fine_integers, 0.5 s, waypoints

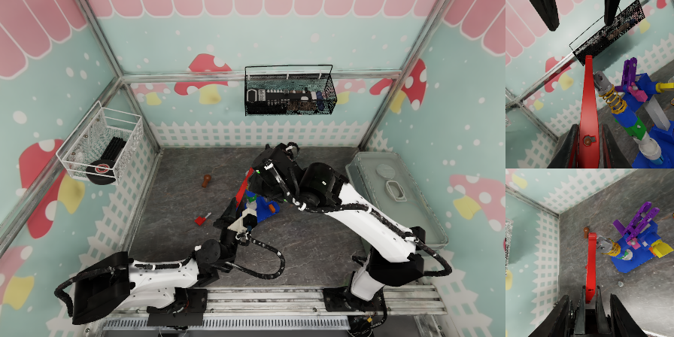R 250 31 363, 60 40 -69, -6 -84 -54, 40. L 239 93 265, 97 -18 16, -5 -80 -59, 21. Camera -115 47 883, 63 -1 -78, -1 -100 0
25050,3107,36348,-24713,3188,-7962,4049,23857,9325,26531,-16799,7424,-21041,2082

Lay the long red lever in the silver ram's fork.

25052,3111,36447,-24684,3190,-7970,4026,23227,7513,30145,-16510,7076,-22189,674
